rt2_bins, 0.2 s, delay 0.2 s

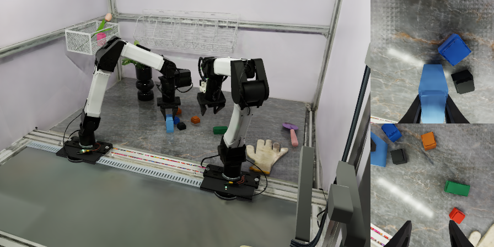R 223 -151 132, 28 19 -94, 57 -82 1, 52. L 248 38 58, 0 0 -100, 43 -90 0, 31. Camera -901 -447 735, 82 29 -49, 33 -94 0

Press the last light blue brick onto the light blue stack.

0 128 128 128 128 128 128 113 128 128 127 128 128 128 112
